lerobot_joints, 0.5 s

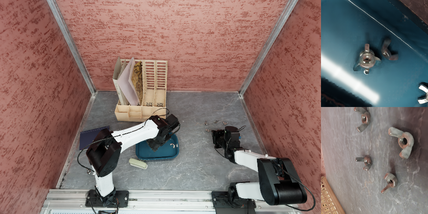R joints 4 77 20 21 -6 86, 338 -266 68, 79 15 -59, -58 -11 -81, 13. L joints -48 104 79 -60 -10 -89, 257 62 98, 19 5 -98, 65 -75 9, 65. Camera -135 51 896, 63 0 -78, 1 -100 0
{"right_j1.pos": 3.7, "right_j2.pos": 77.5, "right_j3.pos": 20.0, "right_j4.pos": 21.3, "right_j5.pos": -6.4, "right_j6.pos": 86.2, "right_grip.pos": 15, "left_j1.pos": -48.1, "left_j2.pos": 103.6, "left_j3.pos": 78.9, "left_j4.pos": -60.0, "left_j5.pos": -10.4, "left_j6.pos": -89.1, "left_grip.pos": 73}

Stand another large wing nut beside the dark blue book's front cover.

{"right_j1.pos": 3.7, "right_j2.pos": 77.5, "right_j3.pos": 20.0, "right_j4.pos": 21.3, "right_j5.pos": -6.4, "right_j6.pos": 86.2, "right_grip.pos": 16, "left_j1.pos": -48.0, "left_j2.pos": 103.8, "left_j3.pos": 78.4, "left_j4.pos": -60.5, "left_j5.pos": -11.0, "left_j6.pos": -89.7, "left_grip.pos": 73}
